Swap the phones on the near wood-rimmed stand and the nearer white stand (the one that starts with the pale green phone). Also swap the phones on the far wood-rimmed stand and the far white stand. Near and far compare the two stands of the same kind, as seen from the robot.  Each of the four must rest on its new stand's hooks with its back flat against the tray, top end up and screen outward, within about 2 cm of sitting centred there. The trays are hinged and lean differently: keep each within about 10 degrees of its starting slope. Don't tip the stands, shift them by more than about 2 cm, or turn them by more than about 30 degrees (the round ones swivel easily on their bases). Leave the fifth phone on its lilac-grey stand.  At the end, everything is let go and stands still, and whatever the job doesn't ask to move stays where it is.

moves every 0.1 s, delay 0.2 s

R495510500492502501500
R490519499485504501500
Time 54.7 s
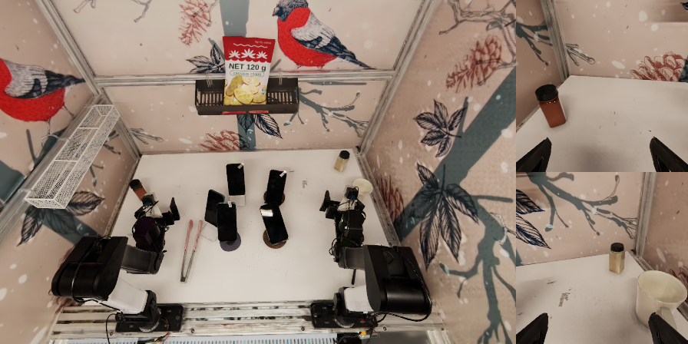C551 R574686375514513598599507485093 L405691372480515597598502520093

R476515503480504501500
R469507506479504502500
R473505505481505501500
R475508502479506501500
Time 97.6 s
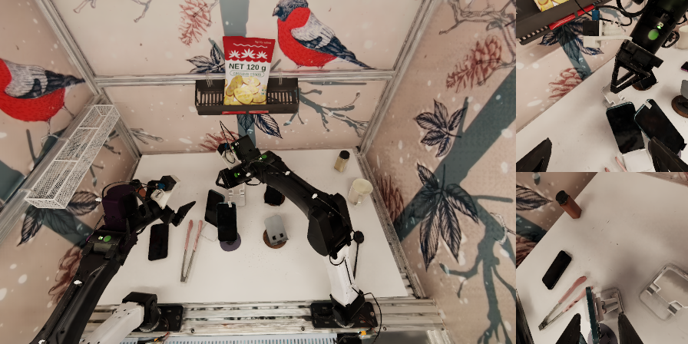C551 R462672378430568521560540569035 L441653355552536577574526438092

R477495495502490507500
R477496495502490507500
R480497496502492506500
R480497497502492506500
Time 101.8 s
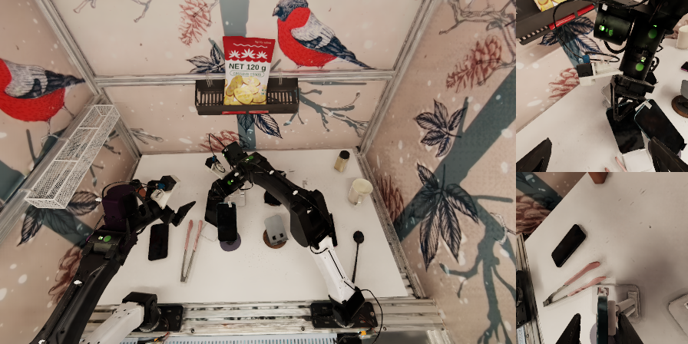C551 R456686372431572495544548576035 L441653355552536577574526438092

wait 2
R498500502500501500500
R496500504501502501500
R494499506501502502500
R492498508502503503500
R493498508502503503500
R492497509502503503500
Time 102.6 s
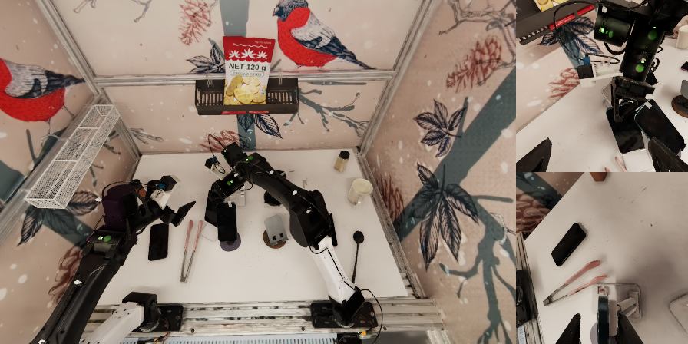C551 R455686372430572495544548576035 L441653355552536577574526438092

R491498509502503503500
R493499508501503502487
R494497507501503502487
R495494507502503502492
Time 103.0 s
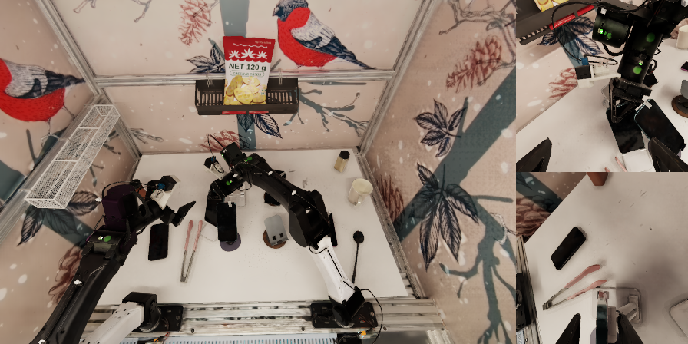C551 R454687373430571496544548576030 L441653355552536577574526438092

R496493507502502502500
R496493506502502502500
R496494506502502502500
R498496505501502501478
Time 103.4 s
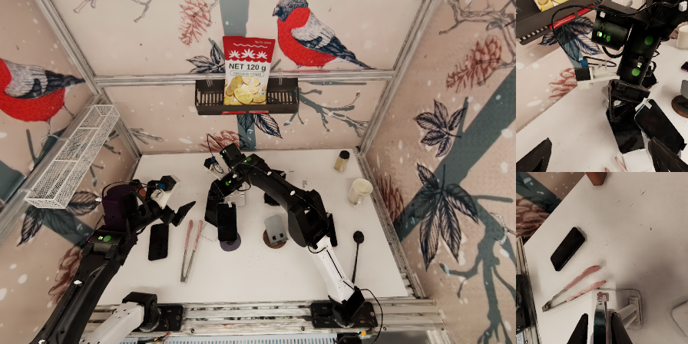C551 R453686374429570497544548576022 L441653355552536577574526438092

R499497503501501501478
R499498502501501501492
R499498501501500501493
R499498501501500501493
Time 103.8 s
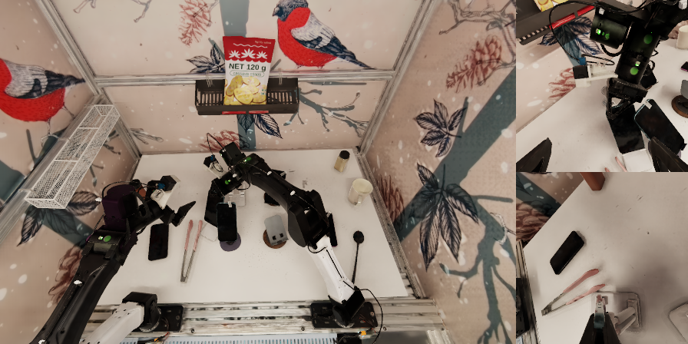C551 R453686374429570498545548575008 L441653355552536577574526438092

hold
hold
hold
hold
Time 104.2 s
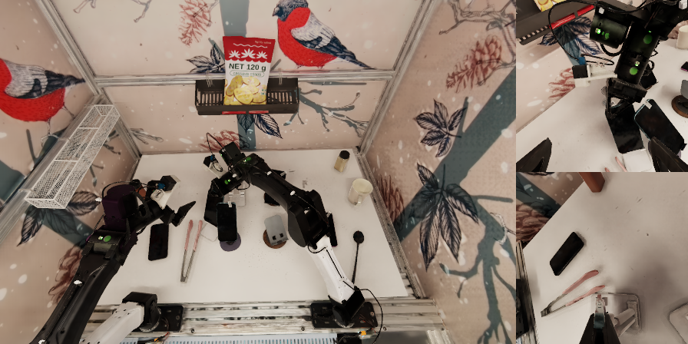C551 R452686375429570499545547576008 L441653355552536577574526438092

hold
hold
hold
R501499499
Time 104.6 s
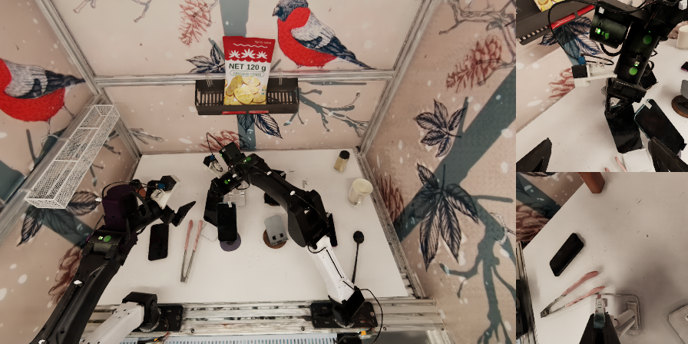C551 R452686375429570499545547576008 L441653355552536577574526438092

R501498499
R501499499
R501499499
R501499499
R501499499
R499494500500500501493
R498489501500500503493
R496481505501501506493
R493473510503502508493
R493465514504504511493
R493458517506505513493
R493451518507506516493
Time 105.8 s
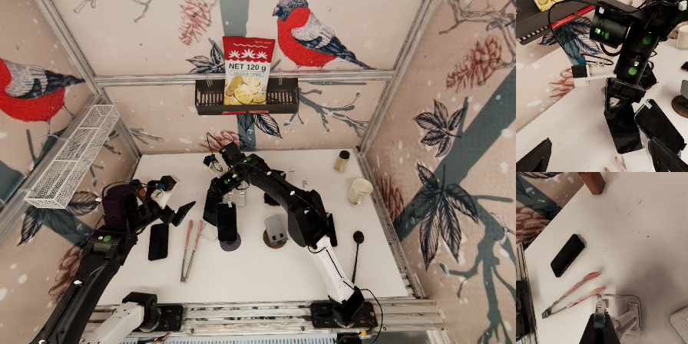C551 R452685375427569499545549575008 L441653355552536577574526438092

R495445519508506517493
R498436517508507519493
R499429516508507521493
R499427505505507518493
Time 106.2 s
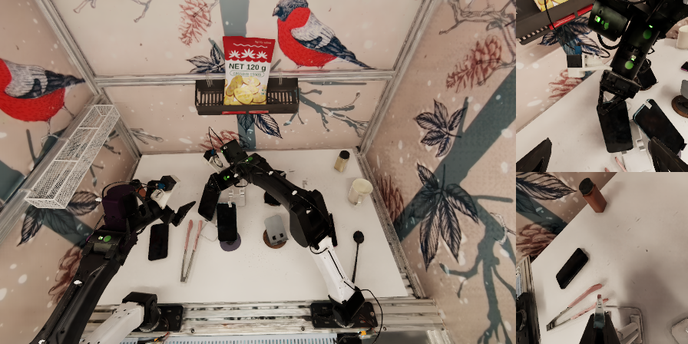C551 R450678379421561506544551574008 L441653355552536577574526438092

R497426496504506516493
R493430487503504513493
R491436480502502511493
R489448479503501508493
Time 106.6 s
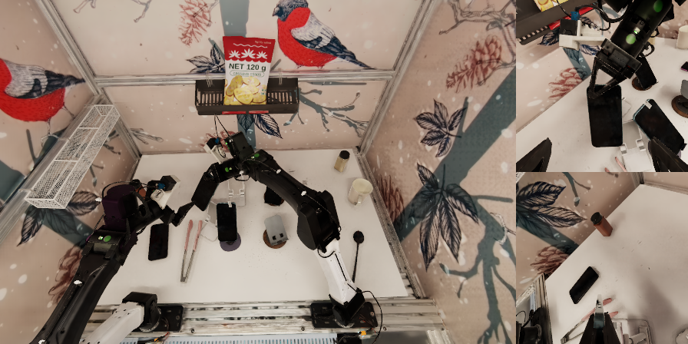C551 R450663380415550512543556571008 L441653355552536577574526438092

R490455483503500507493
R495463492504501506493
R500467499505502505493
R502469502505502505493
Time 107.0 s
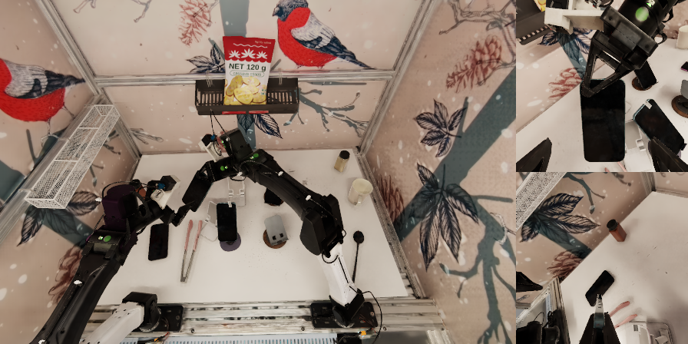C551 R447656373413547510540559570008 L441653355552536577574526438092

R502469502506502504493
R502469502506502504493
R502469502506502505493
R501473501505501504493
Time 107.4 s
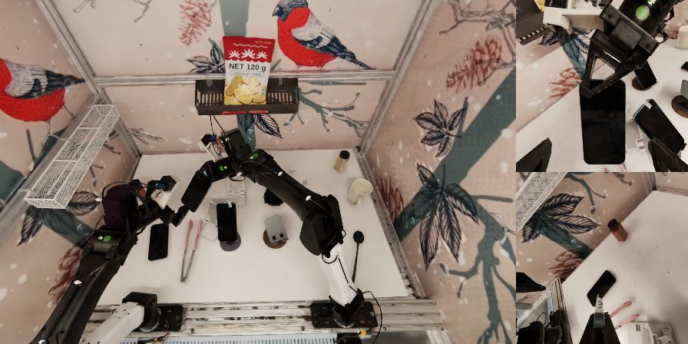C551 R447655373413547510540559570008 L441653355552536577574526438092

R501481501504501503493
R499490502503501502493
hold
R499505501
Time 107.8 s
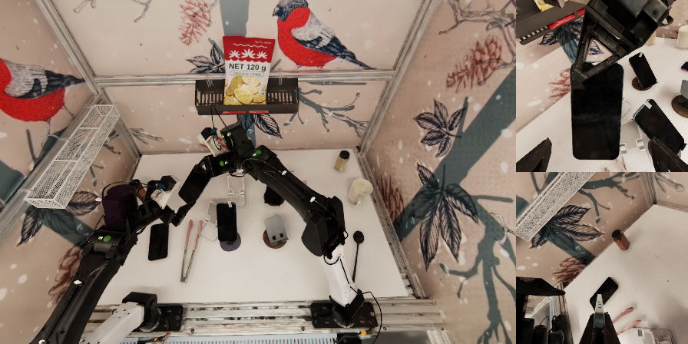C551 R447647374411543514539557572008 L441653355552536577574526438092

R498506501
R498506500
R499506500
R499506499
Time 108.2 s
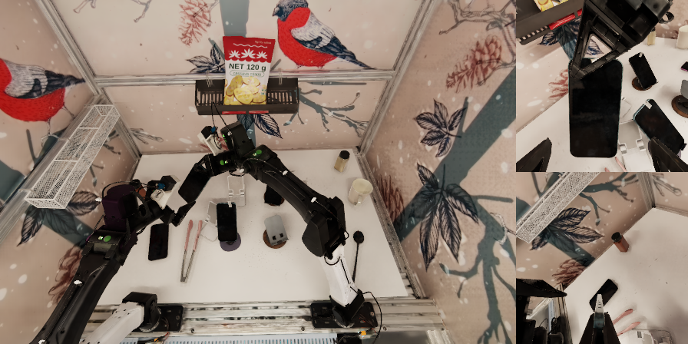C551 R447647374411543515539557573008 L441653355552536577574526438092

R499504499
hold
hold
hold
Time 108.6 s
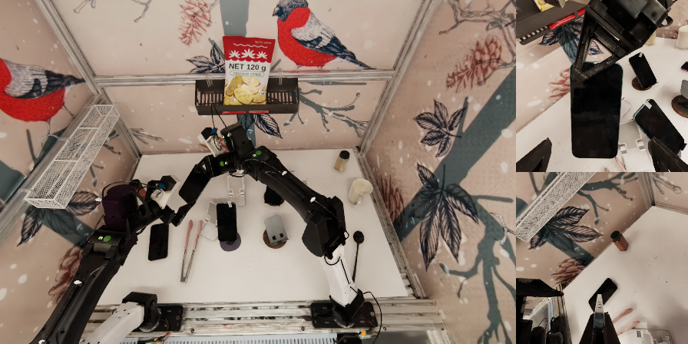C551 R447648374411543514539557572008 L441653355552536577574526438092

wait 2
L503498509502500501500
L506496518504499502500
L512497526504500502500
L514494528505500502500
L512488524507500501500
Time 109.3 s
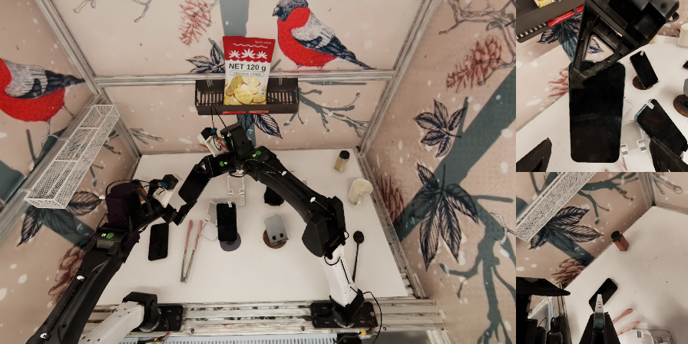C551 R447648374411543514539557572008 L443656358552539576573526437092

L510485521508499500500
L509485517507499499500
L509487516506500499500
L508488514505500499500
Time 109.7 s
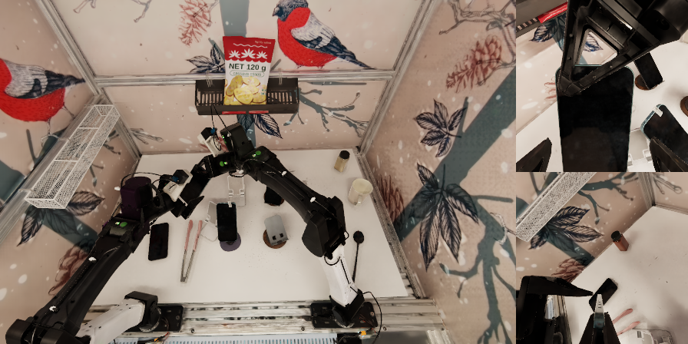C551 R447648374411543514539557572008 L446658364551539576572528437092

L506487512505500498500
L506488510505500498500
L507489509504500498500
L508490509503500498500
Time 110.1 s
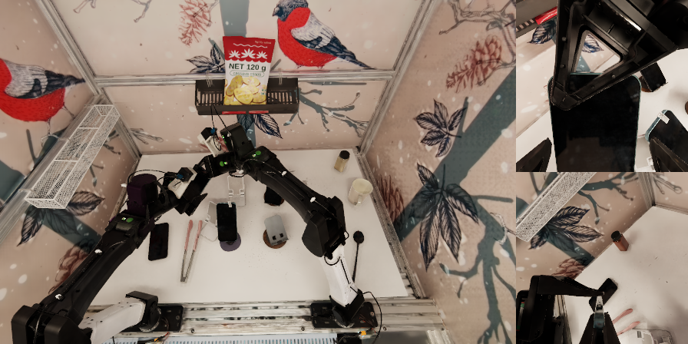C551 R447648374411543514539557572008 L448659367551539576572529437092

L507491508
L504489507503500498500
L503487506504500498500
L503486505504500498500
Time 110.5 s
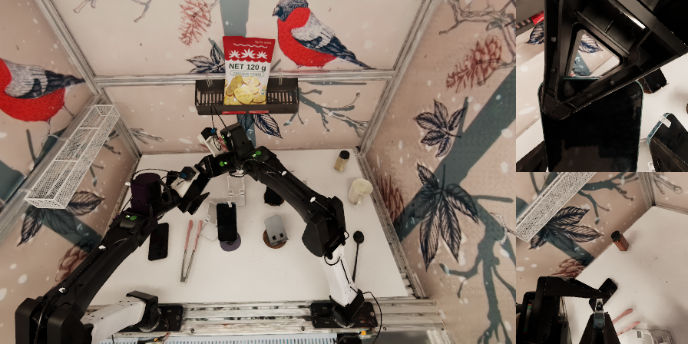C551 R447648374411543514539557572008 L449660368552539576572528436092

L502487504503500498500
L502487504503500498500
L502487504503500499500
L502490503
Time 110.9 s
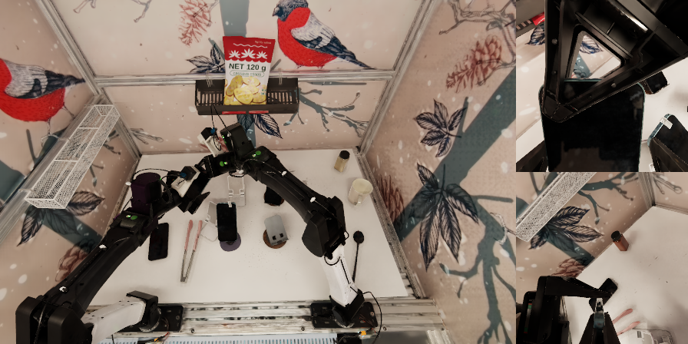C551 R447648374411543514539557572008 L449659369552539576572529437092

L502494502
hold
hold
hold
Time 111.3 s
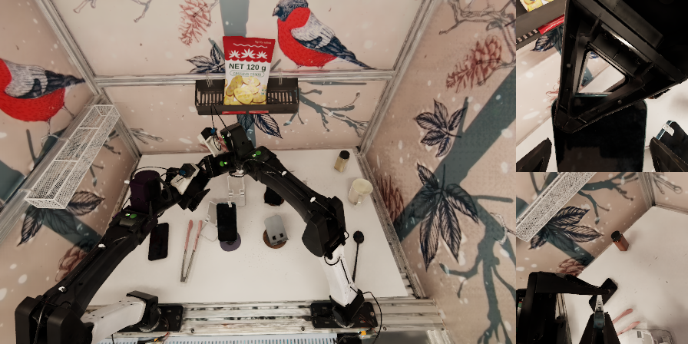C551 R447648374411543514539557572008 L450657370552536577572530437092

hold
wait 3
L500500499500500500464
L500500499500500500464
L500500499500500500480
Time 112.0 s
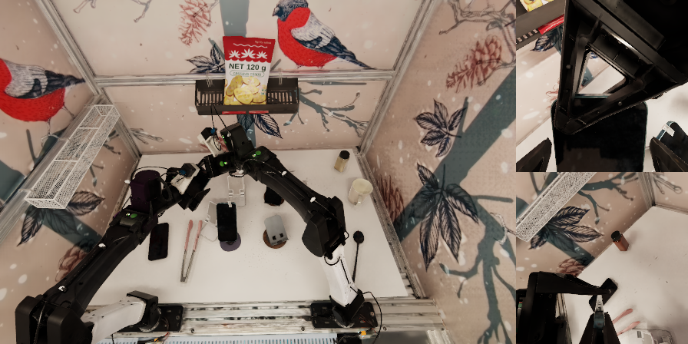C551 R447648374411543514539557572008 L450657370552536577572530437074

L500500499500500500485
L500500499500500500485
L500500499500500500485
R500500500500500500521
R500500500500500500521 L500500499
R500500500500500500516 L500500500
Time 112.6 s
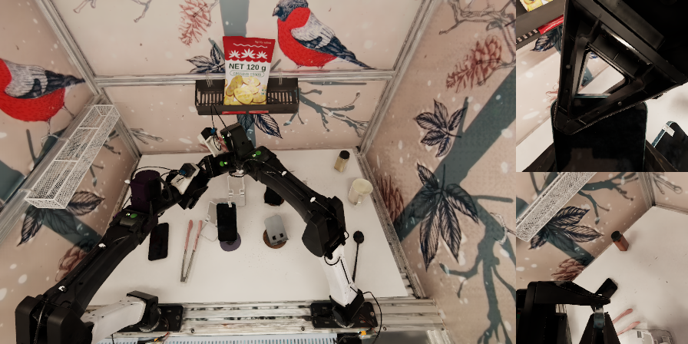C551 R447648374411543514539557572011 L450657370552537577572530437071

hold
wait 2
R510497498499499499500 L499498501
R519493496498498498500 L498498501
R531486495498499498500 L499498501
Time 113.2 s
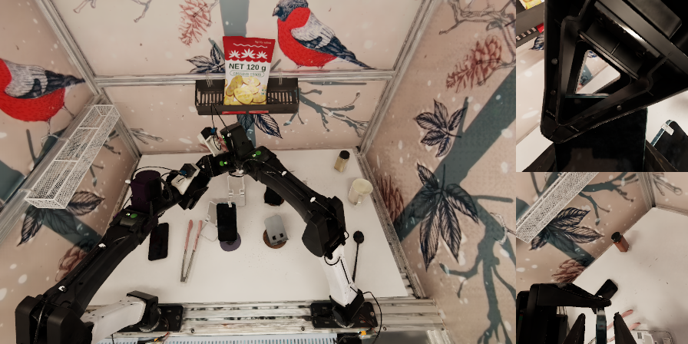C551 R447648373411543514538557572027 L450657369552537577572529437071

R541480496
R536485499
R539500499496501494500
R540516498493501490500
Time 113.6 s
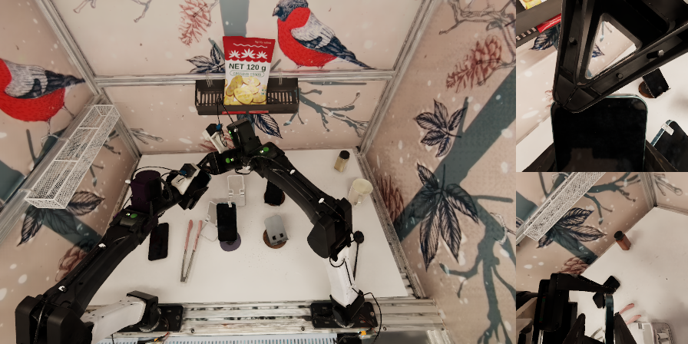C551 R457639373410541515538557573027 L450657369552537577572529437071

R546527499489503487500
R537525499491502489500
R539526498491503489540
R539528496490503488540
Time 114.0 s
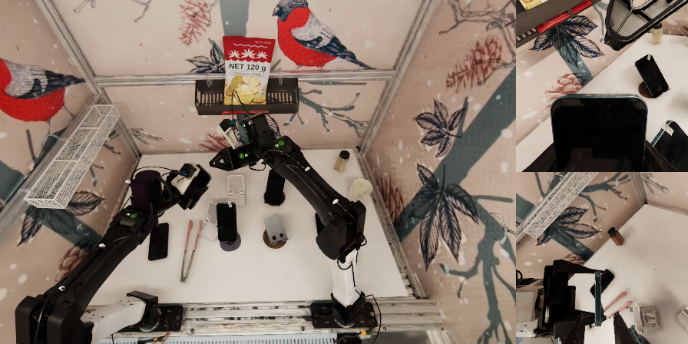C551 R468641374414549515545558568036 L450657369552537577572529437071

R545533495488504486540
R537528496490504488526
R540531496490505487516 L500501499499496499490
R541534494489505486500 L500504499497492499490
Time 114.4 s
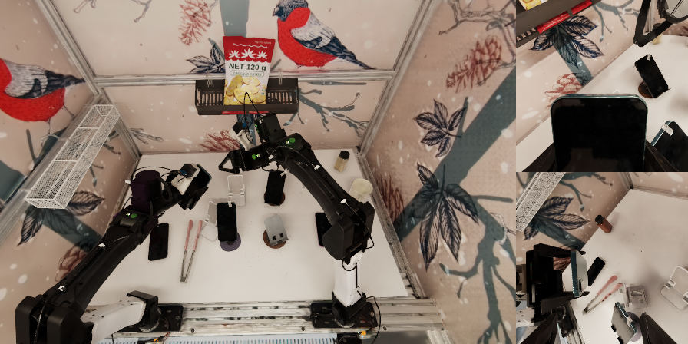C551 R478646374419557514552559562090 L450657369552537577572529437071

R546537494488506484500 L498506499495487498490
R539531496490505487500 L497506498496488499490
R540532495490505486500 L499509494494485499490
R541533492489504485500 L503512489492483498490
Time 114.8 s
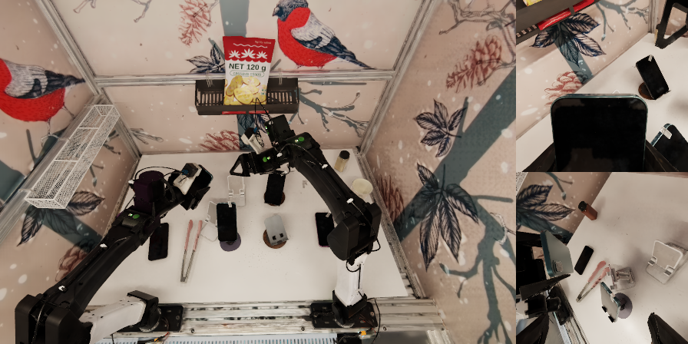C551 R488653373426566513561558554091 L452658369548538579577526441071

R546536491487505484500 L508515485491481498490
R539530492489504486500 L501514489492483499490
R540532491489504486500 L498516489492481499490
R541533490489504485500 L499517488491480499490
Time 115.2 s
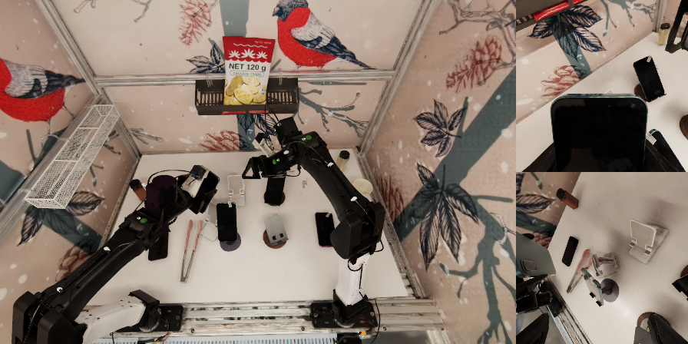C551 R497659373433573512569556547091 L459659365543542580581521445071

R547537490487505483500 L504518485490478499490
R539530491489504486500 L501515488492482499490
R540530491489504486500 L499514491492481500490
R541534491487504485500 L499514491492479500490
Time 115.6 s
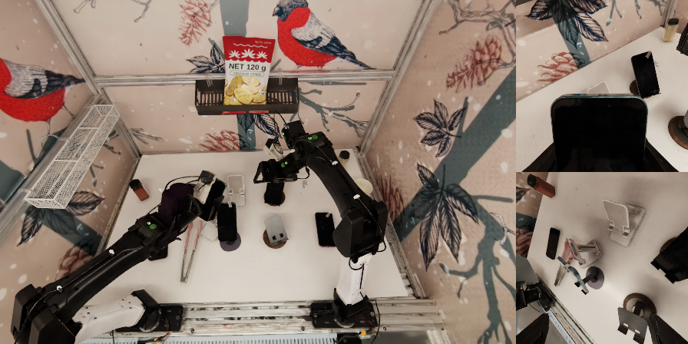C551 R508665373443581510577550539091 L464664359534548581588514455071

R547539491486505483500 L504514488492478500490
R539534492487505486500 L501512490494483500490
R539538491486504485500 L497514490493481501490
R540540490484504484500 L498514489493479501490
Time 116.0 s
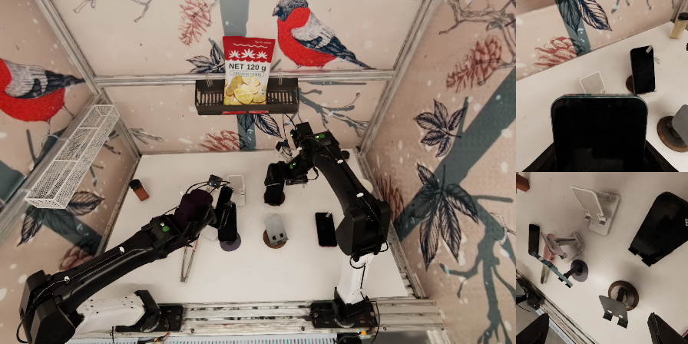C551 R518670373452587509584544532091 L470667355526554580593509464071

R546546491483505483500 L503515486492478501490
R540542490484505485500 L500513487494483502490
R540542489483505485500 L496514487494481502490
R541540488483504485500 L496514486494480503490
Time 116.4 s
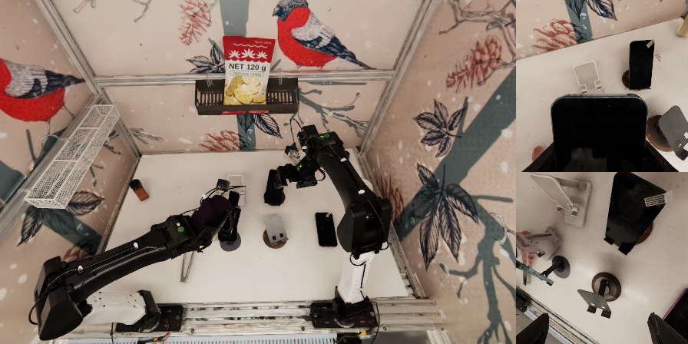C551 R526676374461592506590537525091 L476670351519559578596504473071

R547543487481505484500 L501516484494478503490
R539538486483504486500 L497514487496483504490
R540537483482504486500 L494515487496481505490
R541537481481504486500 L493514486495480505490
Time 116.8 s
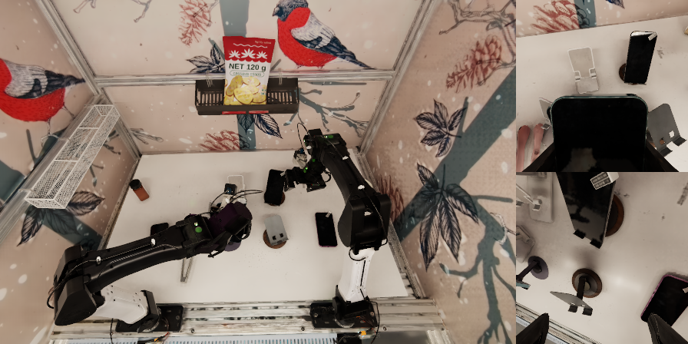C551 R537684375472596501595527516091 L482674346511566575599498487071

R546541480479505485500 L500514484495479505490
R539536480481504487500 L495513486497484506490
R540535479481504487500 L492514484496482508490
R540534478480504487500 L493514483495480508490
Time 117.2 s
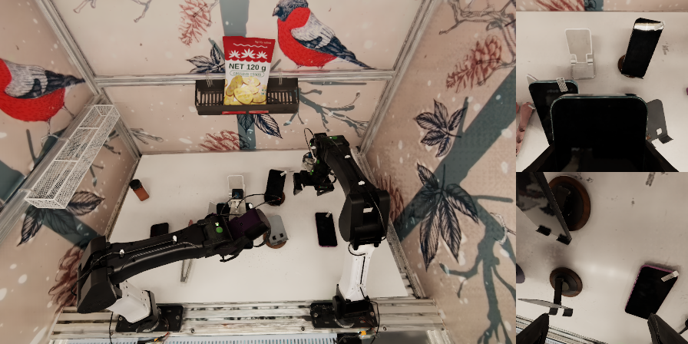C551 R546691375481598495598519509091 L488677342505570571600494499071

R541534477480505487500 L497513483496481508490
R541535477479505488500 L499516480495482509490
R537531477481504489500 L493516480495483510490
R531527477482504490500 L493513483495484509490
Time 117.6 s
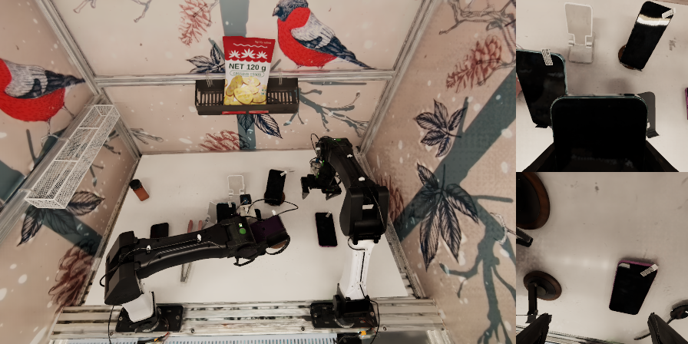C551 R555697375489599489599511503091 L494680338496575566599492515071

R522521477484502492500 L487510486497488510490
R518519478484502494500 L485509488497490511490
R516518478485502495500 L484508489498492511490
R516518478485502496500 L487508490498493511490
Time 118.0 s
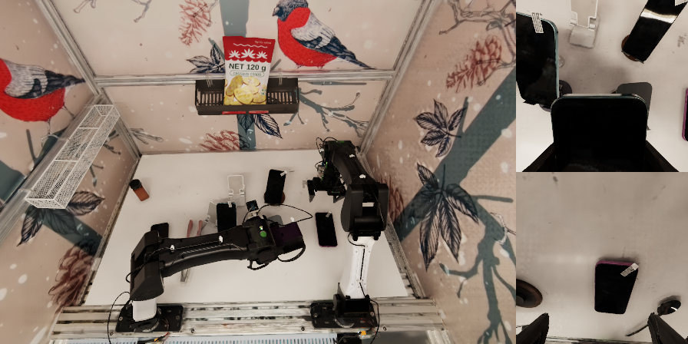C551 R561701375495599485600505500091 L500683334491579561596490528071

R515516479486502496500 L486508490498494512490
R513515479486502496500 L485507492498495512490
R511514479486501497500 L484506493499496512490
R510513479486501497500 L484506493499497513490
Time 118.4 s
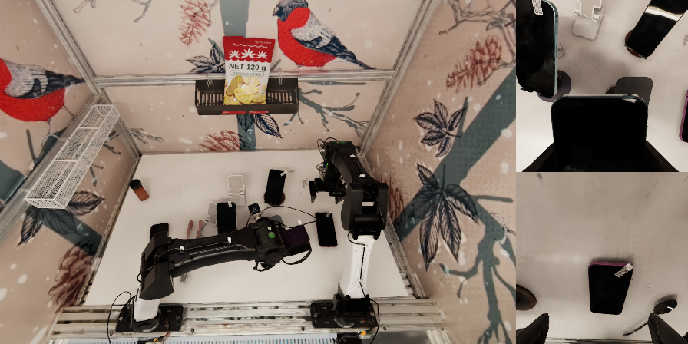C551 R563702375496598483600504499091 L503685332489581558594489533071

R509512479487501497500 L486506493499498513490
R509511479487501498500 L485505494500498513490
R509510479487501498500 L481505495500499513490
R508509481488501498500 L479504496500499513490
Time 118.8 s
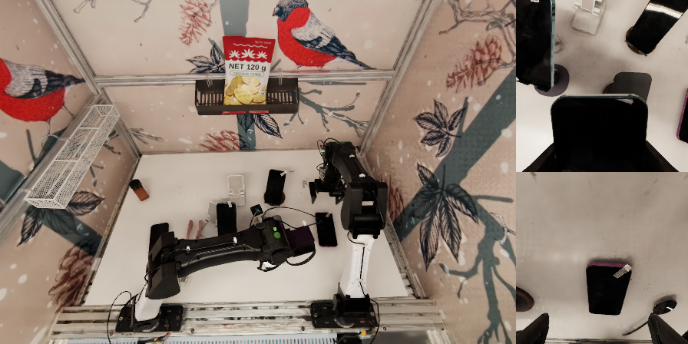C551 R564704374497598480600503498091 L505685331488582557593489535071

R505505485491501498500 L478503497501500513490
R501501490495500499500 L478503498501500513490
R500499494 L478502498501500513490
R499500497 L479502498501500513490
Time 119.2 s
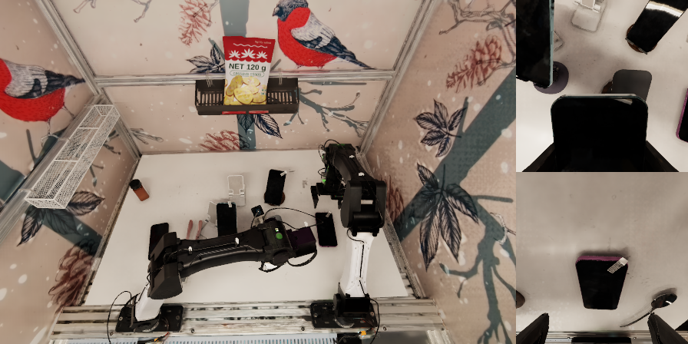C551 R565706370499596472600501497091 L504686331488582556593489536071

L482502499501500512490
L485502500501500509490
L490501501501500506490
L494499501501500503490
